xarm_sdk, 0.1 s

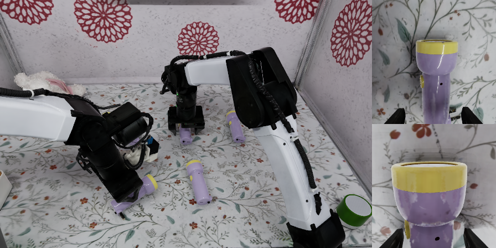R 425 -74 19, 18 -1 -98, 1 -100 1, 63. L 180 83 57, 12 -15 -98, -79 -62 0, 64. Camera -190 -38 574, 76 -5 -65, -5 -100 1
right.set_servo_cartesian([425.4, -74.4, 19.1, 179.3, -10.1, 0.6])
right.set_gripper_position(575)
left.set_servo_cartesian([180.5, 83.2, 56.7, 179.9, -11.0, -51.8])
left.set_gripper_position(577)

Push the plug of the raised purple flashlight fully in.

right.set_servo_cartesian([426.2, -72.3, 34.1, 179.8, -10.7, 0.6])
right.set_gripper_position(582)
left.set_servo_cartesian([180.2, 79.6, 27.6, 180.1, -11.2, -51.9])
